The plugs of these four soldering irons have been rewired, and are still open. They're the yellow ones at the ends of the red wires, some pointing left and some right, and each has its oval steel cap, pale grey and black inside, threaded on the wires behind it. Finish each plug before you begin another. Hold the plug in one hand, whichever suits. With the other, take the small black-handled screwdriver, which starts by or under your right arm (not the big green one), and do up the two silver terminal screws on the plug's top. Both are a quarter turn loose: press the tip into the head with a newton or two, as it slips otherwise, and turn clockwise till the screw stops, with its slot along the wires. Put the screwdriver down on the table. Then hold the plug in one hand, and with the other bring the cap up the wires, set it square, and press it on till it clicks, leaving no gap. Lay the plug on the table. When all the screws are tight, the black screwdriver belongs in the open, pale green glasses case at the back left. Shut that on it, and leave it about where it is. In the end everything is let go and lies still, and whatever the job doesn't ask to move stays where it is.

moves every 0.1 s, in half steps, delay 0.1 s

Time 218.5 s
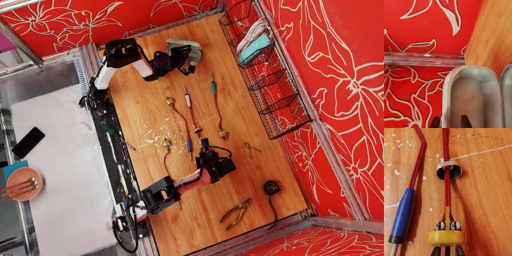C575 R520841319480567571596501526014 L503825440568509573506598482018

L476478503436456477500
L476486511433454478500
L473494518431454481500
L471500522430456483500
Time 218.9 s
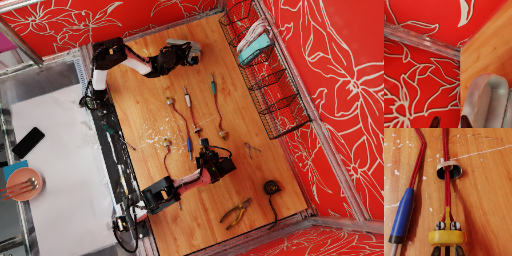C575 R520841319480567571596501526014 L504818441558521579524588459018

L471504526428456482494
L469506530428456482494
L466510540428456482494
L467512543427458480500
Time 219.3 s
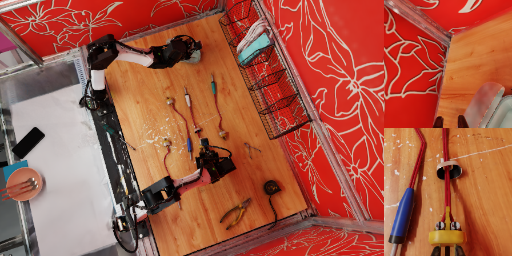C575 R520841319480567571596501526014 L505814445547541578544566439012

L472520542425460479500
L477534542424460481500
L482556541422464484500
L482572538422466487500
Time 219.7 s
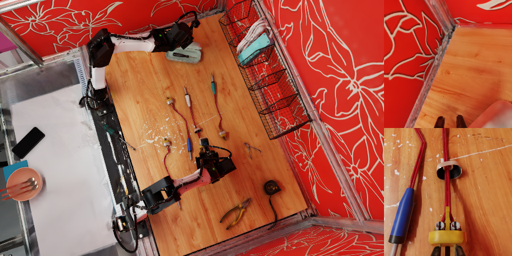C575 R520841319480567571596501526014 L504809457540560569569530434011

L482580534430470490500
L484580528437474490500
L488580511456484495500
L489576498471492500500
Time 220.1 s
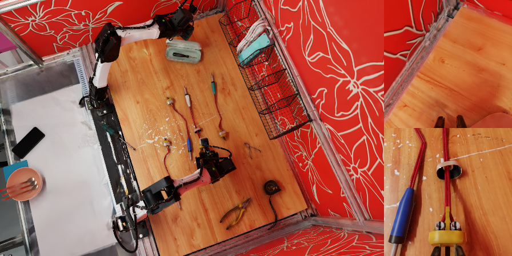C575 R520841319480567571596501526014 L502818466537576554580504440011

L490560475485498505500
L489552459491500506500
L488540442496500507500
L490518431
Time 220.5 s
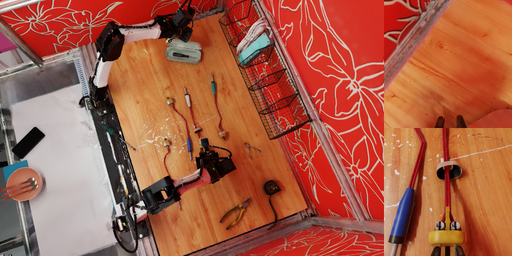C575 R520841319480567571596501526014 L501828462535580548581501441011

L491494434
L486482438506498499500
L485486447507496497500
L483498450507494500500
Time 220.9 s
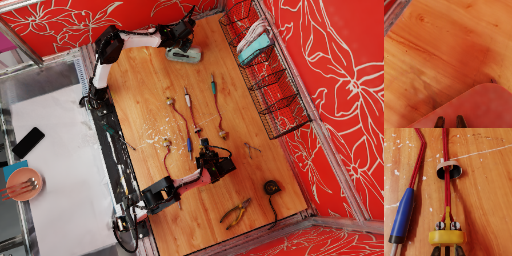C575 R520841319480567571596501526014 L501829451536581546579500439011

L481512459506494502500
L483520465506494502500
L484520477507494500500
L486516486507496500500
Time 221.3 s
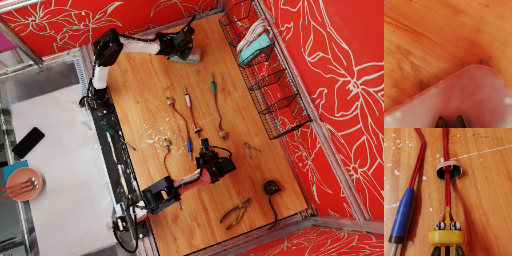C575 R520841319480567571596501526014 L500833443535581546580500440011

L489510495508496498500
L491506499508496498500
L490504501507496500500
L490506501506498502500
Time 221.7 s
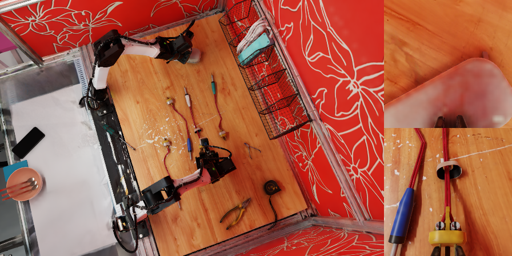C575 R520841319480567571596501526014 L500836441536581547580499441011

L488506500505498503500
L487506501505498503500
L486506500504498505500
L484506499506500506500
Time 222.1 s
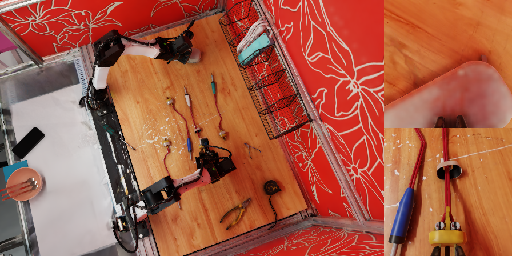C575 R520841319480567571596501526014 L500836442537580548581498441011

L484506499504500508500
L484506499504500508500
L484506499503500507500
L484506499503500507500
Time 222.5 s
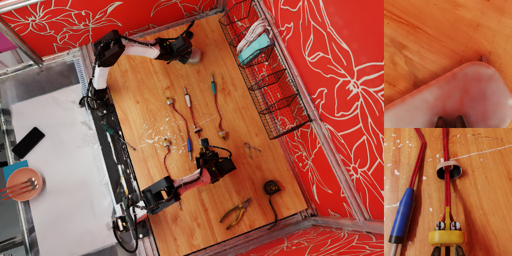C575 R520841319480567571596501526014 L500836442537579549581499441011

L484504499500500507500
L487506498500500507500
L489506498500500507500
L492506497
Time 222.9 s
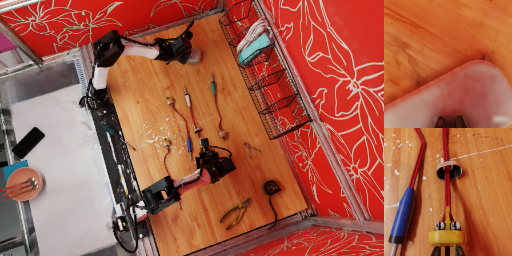C575 R520841319480567571596501526014 L499836442536579550581500442011

L494504498
L496504499
L498502499
hold
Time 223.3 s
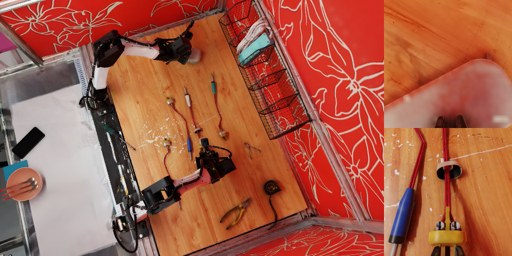C575 R520841319480567571596501526014 L499836442535579551581501442011

hold
L500488500
L501474498
L505448474502512497500
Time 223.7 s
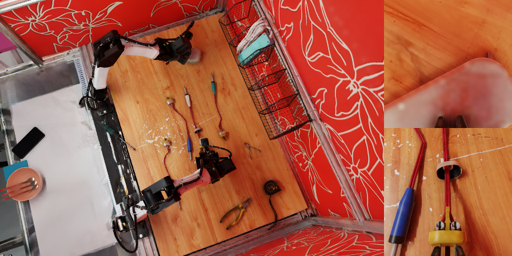C575 R520841319480567571596501526014 L498836442534580550581502442011

L512422453504522493500
L525416418511546483500
L535424392514566476500
L539450375516580472507
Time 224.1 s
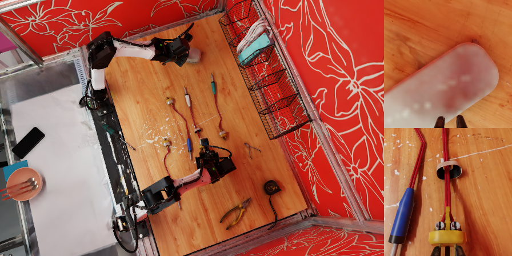C575 R520841319480567571596501526014 L495828430540580546570506429011

L551458371516586468507
L561456370517588463508
L567448369518590459505
L568442368517592456507
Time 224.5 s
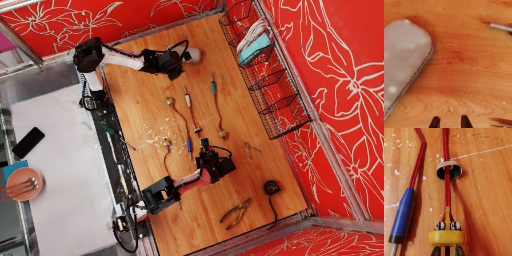C575 R520841319480567571596501526014 L496830409558576528535508406021

L566442364517592456500
L564444360515592455506
L560444355515594455500
L556448353513594456507
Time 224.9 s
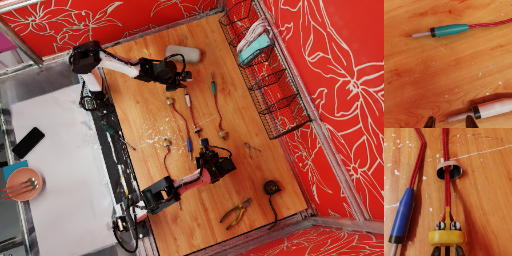C575 R520841319480567571596501526014 L499830392570571507498512401027

L552452352513594456505
L547466352512594460507
L542480348513594463500
L543488351511596462506
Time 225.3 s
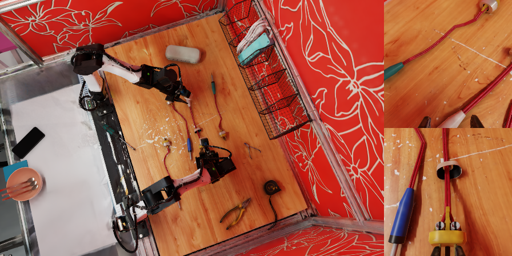C575 R520841319480567571596501526014 L501829371573564478457519412036

L547486352509596458500
L545500377506586458505
L540516399504576462500
L532512430500552467500
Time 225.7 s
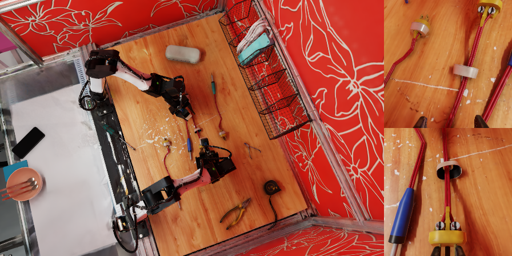C575 R520841319480567571596501526014 L504836353562562452426527439042

L530502450495534471500
L529478464492522473500
L530464469490514475500
L528462475489512476500
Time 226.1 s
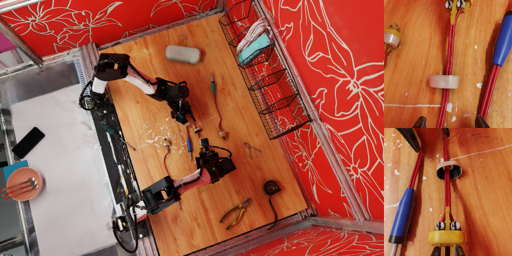C575 R520841319480567571596501526014 L504843348557562445419531451043

L527462477491510477500
L526464479490510479500
L526466479490508482500
L524470482492508483500
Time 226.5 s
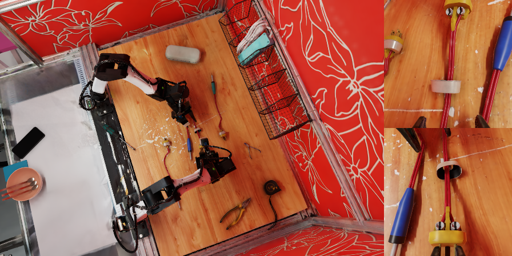C575 R520841319480567571596501526014 L505841347557559443419533452043

L519478486494504487500
L512486493497502491500
L507492497497500493500
L504496501
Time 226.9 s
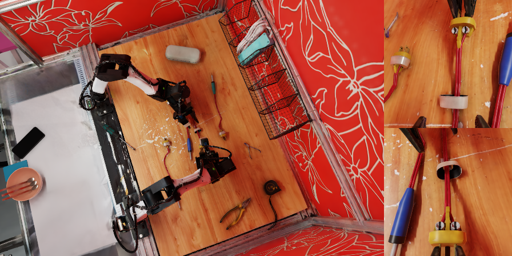C575 R520841319480567571596501526014 L507838345559553440420537453043

hold
L498504503
L496506502
L496506502
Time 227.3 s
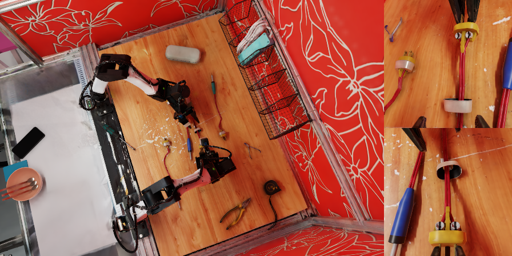C575 R520841319480567571596501526014 L508837345560552440420538453043

L496506502
L496506502
L496506502
L496506502
L496506502
L496506502
L499504502
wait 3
L506508494
L514516486
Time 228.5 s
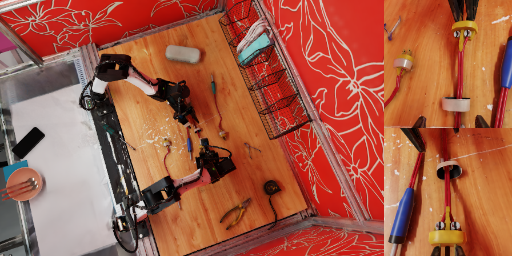C575 R520841319480567571596501526014 L508838345560553440420537453043

L520520480
L528514475499502497500
L534504477500502493500
L537502481499502490500
